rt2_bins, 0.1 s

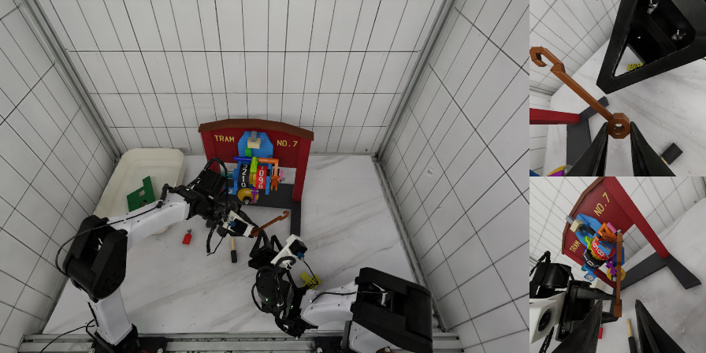R 252 -74 173, 100 5 -4, 1 -71 -71, 41. L 291 -27 144, -17 -82 -55, -76 46 -46, 27. Camera -120 -62 880, 64 0 -76, 0 -100 0

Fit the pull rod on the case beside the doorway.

0 128 128 128 128 128 128 140 128 128 128 128 128 128 255
